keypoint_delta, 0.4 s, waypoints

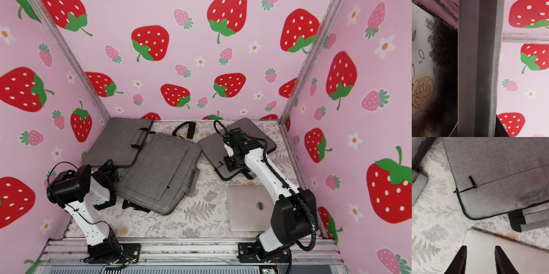R 111 729 419, -9 95 29, 95 -1 32, 35. L -533 825 500, -30 18 94, -6 -98 17, 23. Camera 879, -2 78 63, 100 2 0

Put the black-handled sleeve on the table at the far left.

R500500501496500498504500500 L490498496469489502486577463
